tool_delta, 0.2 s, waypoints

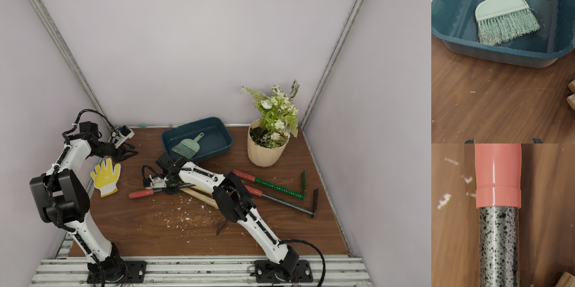R -242 857 452, -44 89 8, -15 -16 98, 22. L -378 711 567, 62 65 44, 58 -1 -81, 35. Camera 883, -1 76 65, 100 1 0

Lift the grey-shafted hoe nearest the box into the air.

R520489440500501500478 L500500500500500501501
